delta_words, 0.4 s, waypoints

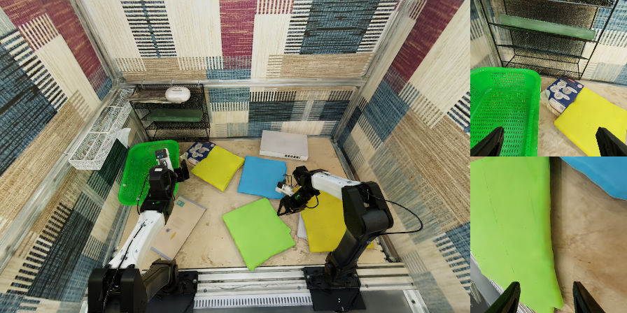R 209 845 364, -51 83 -23, 76 56 34, 54. L -260 644 491, -10 28 95, 99 -9 13, 91. Camera 890, -1 77 63, 100 1 0

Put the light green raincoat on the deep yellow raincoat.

R left 12 down 25 near 10 tipnear 1 ccw 1 tipleft 1 close 18 L right 0 tipaway 0
